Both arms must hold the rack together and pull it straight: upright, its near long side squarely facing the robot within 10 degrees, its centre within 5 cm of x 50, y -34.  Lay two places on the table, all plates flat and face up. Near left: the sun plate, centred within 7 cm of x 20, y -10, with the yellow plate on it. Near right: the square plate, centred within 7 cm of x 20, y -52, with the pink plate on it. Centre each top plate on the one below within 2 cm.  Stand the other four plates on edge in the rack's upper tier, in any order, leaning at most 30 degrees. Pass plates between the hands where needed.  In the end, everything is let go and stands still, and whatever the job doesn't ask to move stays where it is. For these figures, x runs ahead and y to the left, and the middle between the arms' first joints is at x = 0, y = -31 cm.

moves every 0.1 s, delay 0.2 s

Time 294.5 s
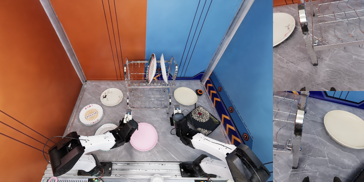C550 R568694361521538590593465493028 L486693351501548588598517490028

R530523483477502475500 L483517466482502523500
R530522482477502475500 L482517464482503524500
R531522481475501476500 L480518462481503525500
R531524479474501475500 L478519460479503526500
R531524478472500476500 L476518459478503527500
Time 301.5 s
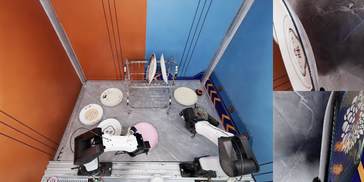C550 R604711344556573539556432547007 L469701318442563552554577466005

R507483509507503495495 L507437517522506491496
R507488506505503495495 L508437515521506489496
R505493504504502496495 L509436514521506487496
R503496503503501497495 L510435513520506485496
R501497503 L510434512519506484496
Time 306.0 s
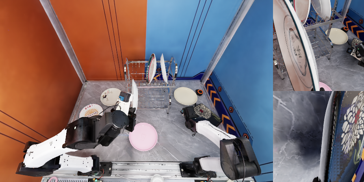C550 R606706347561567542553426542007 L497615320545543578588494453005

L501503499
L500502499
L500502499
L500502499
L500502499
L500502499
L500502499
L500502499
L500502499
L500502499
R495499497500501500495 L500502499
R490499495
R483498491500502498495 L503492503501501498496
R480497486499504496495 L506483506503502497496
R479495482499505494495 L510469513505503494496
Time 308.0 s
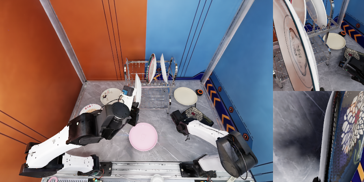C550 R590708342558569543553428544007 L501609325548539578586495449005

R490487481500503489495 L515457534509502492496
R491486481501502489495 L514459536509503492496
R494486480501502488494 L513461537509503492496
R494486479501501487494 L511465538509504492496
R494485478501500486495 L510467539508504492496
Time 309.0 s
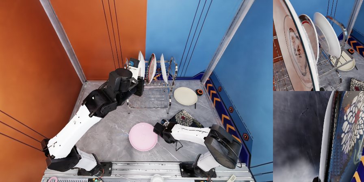C550 R568710331556565551548424544007 L506601357546534582588498452005

R496486478502496486494 L507478531507506491496
R499486480502496486495 L507478527508506491496
R503486482501497486495 L506475522508505491496
R508486484500497485495 L506472517509504491496
R512486486499497484494 L505471514510504490496
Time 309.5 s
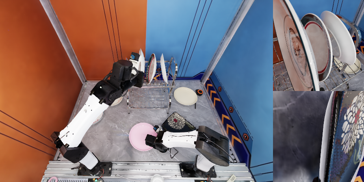C550 R557711326550563559546422543007 L506606369546537580587496451005

R514487488498498484495 L504469512510504490496
R516486489498498484495 L503469511510503491496
R517486490497498484495 L503474511509503492496
R517487489497498483495 L504477511509503493496
R516487489497498483495 L504477512509502493496
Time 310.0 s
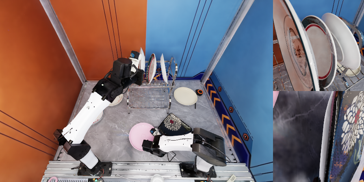C550 R551712323546562563546422543007 L507607373548536580587495450005

R517488490497498483495 L504478511508502493496
R521486491497499483495 L503478509508502493496
R524486493497500483495 L503478507508502493496
R525486493497500483495 L503477506508502493496
R525486493497500483495 L503476505508502493496
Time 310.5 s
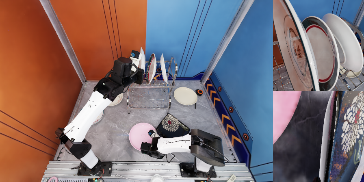C550 R549712322544562565544422544007 L507608375549536580586495450005

R525486493497500483495 L502476505508502493496
R524486494497500483495 L502478505507502494496
R523487495497500484495 L502481503506502495496
R522488495498500486495 L502485502505501496496
R520489496498500487495 L502489500504501497496
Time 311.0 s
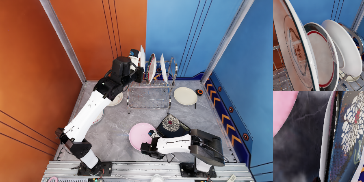C550 R550712322547561564542421545007 L507605377550531581586493449005

R518490496498500489495 L501492500
R515491497499500490495 L501496499
R512493498499499492495
R509494499500499494495
R505496500500499496495
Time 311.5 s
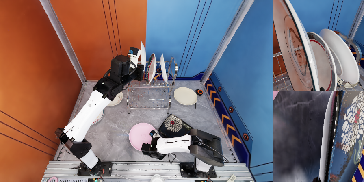C550 R553710320551559563537419546007 L507602377552527581585492448005

R503497501
R502498501
hold
hold
hold
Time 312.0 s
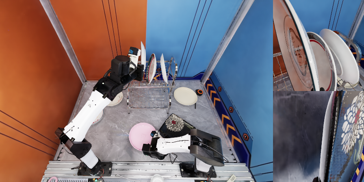C550 R555708320553557563533418546007 L507602377552527581585492448005

hold
L498510505499500500496
L498519510498500500496
L498529512497500500496
L497534512496500500496
L497531509496500499496
L497523505497500498496
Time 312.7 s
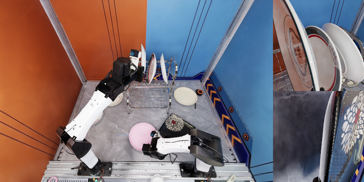C550 R555708320553557563532418547007 L508611380551531580585492449005

L498514502498500496496
L497510500499500496496
L496506499500499495496
L495505498500499496496
L494500497501499496523
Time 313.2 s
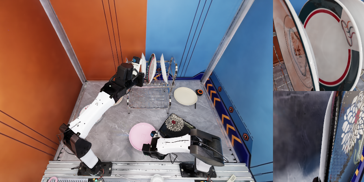C550 R555708320553557563532418547007 L509622383551536578585491448005

L493499497500499496523
L493502496498499498517
L493520497493499501500
L495534500489498504500
L496541501487498506500
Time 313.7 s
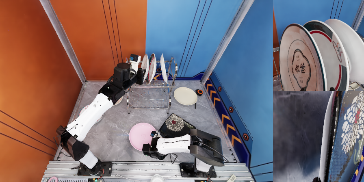C550 R555708320553557563532418547007 L508612381554522581584490446027

R499507500499499501495 L493538495486498506500
R498513499499497501495 L490532488487499506500
R498519500499497501494 L487522482489499505500
R496522500 L484512476492500503500
R494521501 L478503470494499503500
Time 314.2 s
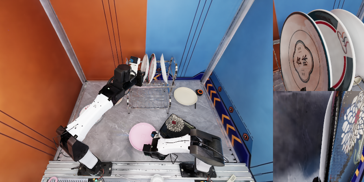C550 R556710320553557563532418548007 L507618381553529580584489448027

R494521501 L473502466495499503500
R495517500 L464510473496497507500
R496514500 L458519482497495511500
R497512500 L457526491497494514500
R498511500 L460534498497494518500
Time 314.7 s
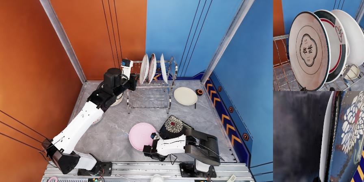C550 R555716320551558564532418548007 L495613370551527582586490450027

R498510499 L461537503497494520500
R498509499 L460538505497493521500
R498508499500499499514 L461540507497494521500
R499507499500499499513 L462541507497494522500
R499507499499500499510 L465539508498495521500
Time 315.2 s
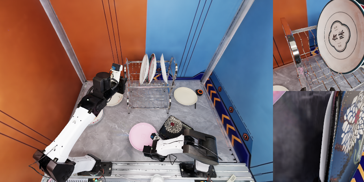C550 R555717321551557564532418548009 L480622373537532587591507459027

R499510496497501500500 L469540509498497521500
R500511495496502501500 L471539509498498521500
R499511494496502501500 L474538508497499521500
R497508493496502502500 L476540508497500521500
R494504491496502503500 L477542509496501521500
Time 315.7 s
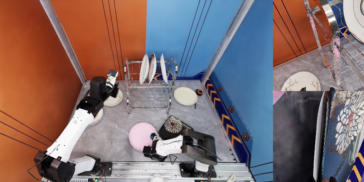C550 R555716322551554567529416546019 L468635377524539589590525464027

R493501490497502504500 L478545509495502520500
R492497490497502503500 L480547509494503521500
R492494491498503503500 L482551509493504521500
R493494491498504503500 L484550508492504520500
R493490489498504503500 L484552507492505521500
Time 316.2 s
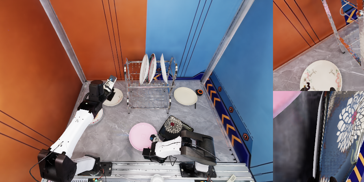C550 R554716320550555567528417548019 L458649381514544589581547464027

R493486487498504503500 L484552506492506521500
R493485488497504503500 L487547505493506519500
R485481484495502504509 L489546504492507519500
R477477480493501506509 L490545503493508519500
R473476479492500507505 L490543502493508518500
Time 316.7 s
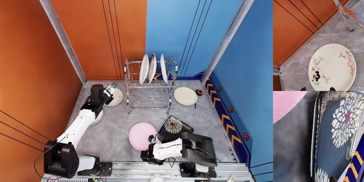C550 R551712317551554567527416547023 L452665384508551586566561457027

R469481478489497508500 L490546500492508518500
R468486479486495507500 L492545500492509519500
R467490479485493507500 L493543499492508517500
R461494480483491508500 L493545498492509518500
R458497480482488508500 L492547498492510519500
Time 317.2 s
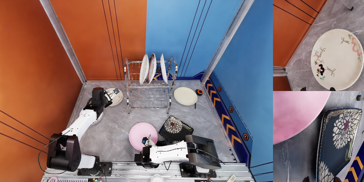C550 R539705312542561567528421555027 L449676385505554584550571451027

R462499483484490507500 L493542497492509517500
R458501483484487508500 L493543496491510518500
R454504483483486509500 L494543496492510519500
R457506484485487508500 L494540495492509516500
R457507484486487508500 L495541493491509515500
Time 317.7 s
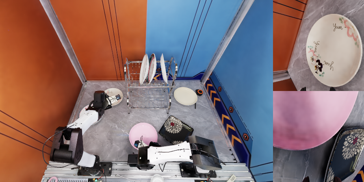C550 R525703308528573562522432570027 L446689386503558582527578444027

R460507485487487508500 L495536493492508514500
R461506486488488508500 L496534494492508513500
R462504487489490508500 L496533493492507511500
R468504489490493508500 L497528492492504508500
R472503489491493508500 L497527491492503507500
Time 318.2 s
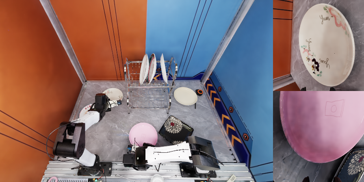C550 R516704306518579558512440579027 L444697386502560580508580440027

R474503489491494508500 L498526491492503506500
R473502490492494508500 L498528491492503506500
R472501490492495508500 L498529490491503506500
R472501490492495508500 L498529490491503505500
R472502489492495509500 L498528490491503505500
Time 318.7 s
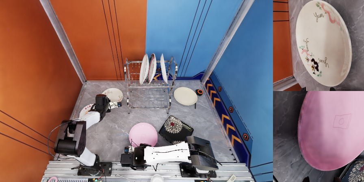C550 R512705305513582556507443582027 L443700386501560580501580440027

R475502490493496508500 L498527490491502504500
R477501491493497508500 L498525490492502503500
R479501491494498508500 L498523490492501502500
R481500492494498508500 L499522490492500502500
R481500492494499508500 L500522490492500501500
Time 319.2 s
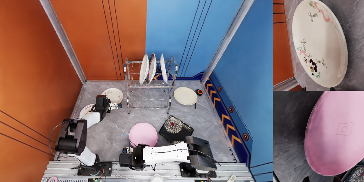C550 R509705305511583555505445583027 L442702386500560580496580440027

R482500492494499508500 L500522490491500501500
R484500493495500507500 L500519490492500501500
R489500495497500505500 L500514492494500501500
R494500497498500503500 L500509494496500500500
R498500499 L501505496
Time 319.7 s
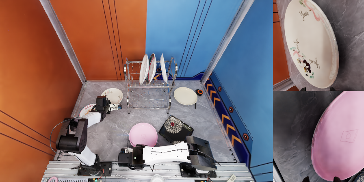C550 R505705303506586551507449586027 L442705384500564577495577437027

L501503497
hold
hold
hold
hold
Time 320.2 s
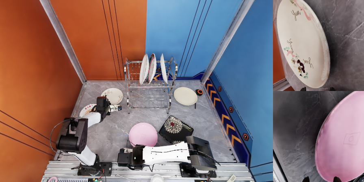C550 R504705303505587550508450586027 L442707383499566575495575434027

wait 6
R501509504 L500507506
R501520507 L500516511
R503529508 L500523516
R504536510 L500523519
R503535511 L500513523504500500500
R501532512 L500505527506500500500
R500525510 L500497528507500499500
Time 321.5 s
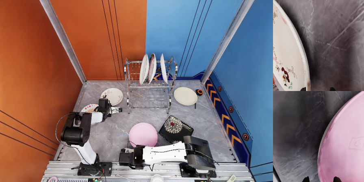C550 R505713305505587550507450586027 L442719384499570571495571430027

R500520508 L499495526507500499500
R501516506 L499496520505500500500
R503514505 L499497516504500500500
R505512504 L498497512
R506510503 L498498510
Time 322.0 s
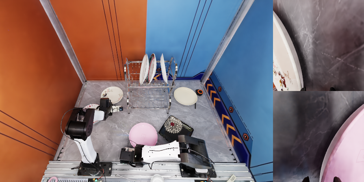C550 R504718307503587550508450586027 L442720389499567574495574433027

R506509502501500497473 L498497509502500500473
R506509502501500497473 L498497509502500500473
R506509502501500497490 L498496509502500500490
R507509502500500497500 L498495509
R507508501500500497500 L499495508
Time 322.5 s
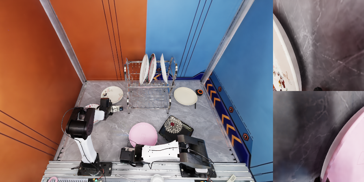C550 R504719308502586551508449586004 L442720390499567574495574433000

R507508500499500497500 L499497505
R506499499499501497498 L500491504502501500500
R505490498498501497498 L500486504503501500500
R505476498498501497498 L501477503505501500500
R505461498 L501470502506501500500
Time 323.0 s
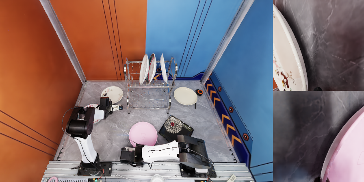C550 R504719309502585552508448585004 L442719392499566575495575434000

R501462499 L501466501506500500500
R496466500500500503498 L501466500506500500500
R495472500501500505498 L500473498504500500500
R494475500501500505498 L500480497
R492475500501500506498 L500484496502500500500
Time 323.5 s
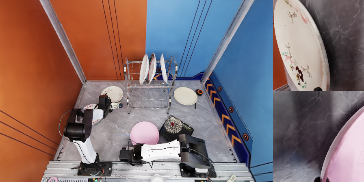C550 R507715308509586550504450586004 L442711393500561579495579439000

R492475501501500507498 L500483497
R491478501501500507498 L500481497
R494486501501500505498 L500482497
R497495500 L500485497
L500487498
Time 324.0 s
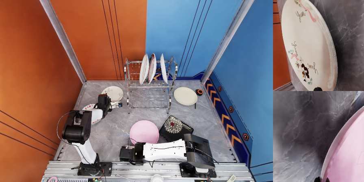C550 R505709308504586550507450586004 L442708393500560580495580440000

R500502500 L500489499
R499502500 L501488499
R499502500 L501487500
R499502501 L500487500
R500502501 L500488500
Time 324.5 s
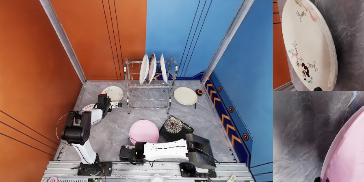C550 R505709308504586550507450586004 L442708392500561579495579439000

R500502501 L501493500
hold
L500502499
hold
hold
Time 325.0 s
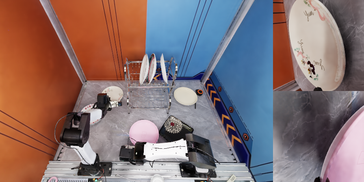C550 R505709308504586550507450586004 L442705393500559581495580441000

hold
R510497505502501498498
R519493510503502497498
R532489514504504496498
R542485518503507496498
R541482517503507497498
R542484516502509499498
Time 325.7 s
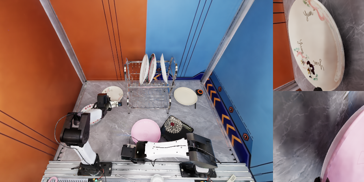C550 R511708311508585552509448585004 L442705392500559580495580441000

R545489514501511499498
R549491513500513499498
R537493509500511499498
R537495507500512500498
R540498507499514501498
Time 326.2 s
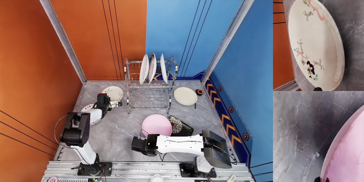C550 R527703317516584551521446582004 L442705392500559581495580441000

R544499507498515502498
R543500506498516502498 L501502498499500500527
R536502501497514503498 L500503496498500500527
R531505498496512502498 L500503495497500500518
R527505496495511502498 L501504494497500500500
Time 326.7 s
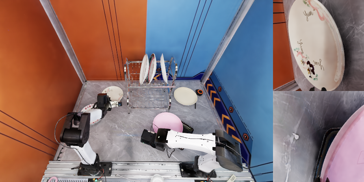C550 R541703320523584549537446576004 L442705392500559580495580441026

R518504495496507501498 L501503495
R515505494496506501498 L501502494497500500500
R514505494496505501498 L500502493496500500500
R515505494496505501498 L500502493496500500500
R514505494496505502498 L501500493496500500500
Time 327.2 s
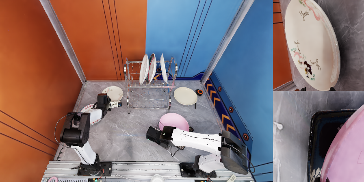C550 R548704321526586545546448572004 L442707391500562579495578438026

R513505494496505502498 L501499494
R513505494496505502498 L501498495497500500500
R511505495496504502498 L501498496
R508504494496503501498 L501497497
R505503494497502501498 L501496498
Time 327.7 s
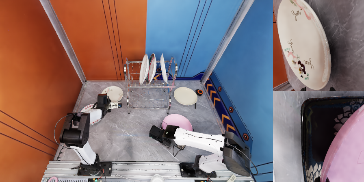C550 R552705321528586542550450570004 L441708389500565576495576435026

R503503494497501501498 L500495499
R503503494497501501498 L500495500
R503503494497500501498 L500495499
R503503494497500501498 L501495499
R503502495 L500495500
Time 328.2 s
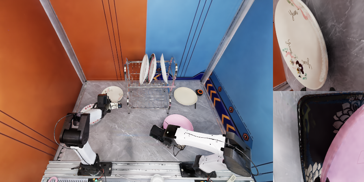C550 R552705320528587541552450570004 L441708389499566575495575434026

R502501497 L500497500
R501501499
hold
hold
hold
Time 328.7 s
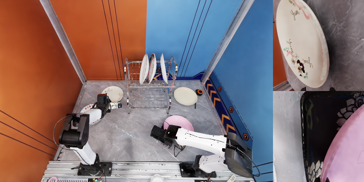C550 R553706319527588539553453570004 L441707388499566575495575434026

hold
hold
hold
R500506499
R499512498
R498518499 L500508506
